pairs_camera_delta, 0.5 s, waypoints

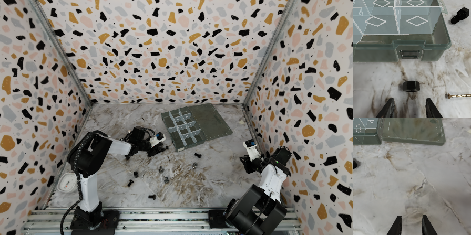R 338 205 829, -25 -7 97, 94 -26 23, 25. L -85 176 969, 77 17 62, 34 71 -61, 37. Camera 883, 1 -65 -76

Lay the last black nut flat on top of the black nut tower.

R: position x=+0 y=+0 z=+0 rotation rx=+0.1 ry=+0.1 rz=-0.1 grip=+1 | L: position x=+18 y=+8 z=+14 rotation rx=+1.1 ry=+0.1 rz=-1.0 grip=+1
